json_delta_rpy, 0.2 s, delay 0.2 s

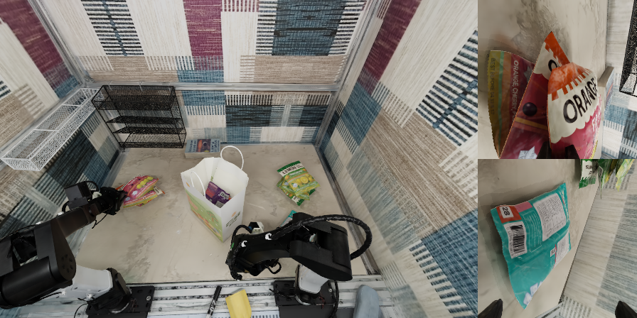R 144 -252 92, 53 -69 -49, 32 -37 87, 86. L 357 389 101, 78 -19 -60, 57 -19 80, 10. Camera -109 -69 807, 68 -3 -73, -4 -100 1

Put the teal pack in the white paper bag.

{"left": {"grip": 0.10}}
